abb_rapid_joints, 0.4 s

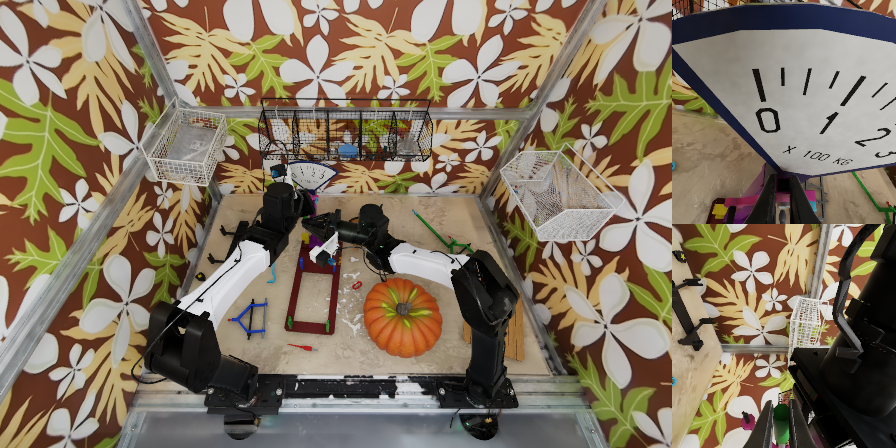R joints 42 113 77 37 -32 -90, 366 145 283, 27 96 0, -1 0 100, 11. L joints -20 83 68 0 -7 -27, 451 158 315, 93 -23 -29, -9 -91 41, 10. Camera -118 66 881, 63 0 -78, 0 -100 0
T_ROB_R: MoveAbsJ [42.2,112.6,76.7,36.8,-32.5,-90.3], vmax, fine, tool0;
T_ROB_R: g_MoveTo 11.0;
T_ROB_L: MoveAbsJ [-20.2,83.2,67.6,-0.5,-6.5,-27.3], vmax, fine, tool0;
T_ROB_L: g_MoveTo 10.0;

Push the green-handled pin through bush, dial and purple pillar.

T_ROB_R: MoveAbsJ [41.4,113.1,77.4,36.6,-33.4,-90.3], vmax, fine, tool0;
T_ROB_R: g_MoveTo 0.0;
T_ROB_L: g_MoveTo 0.0;
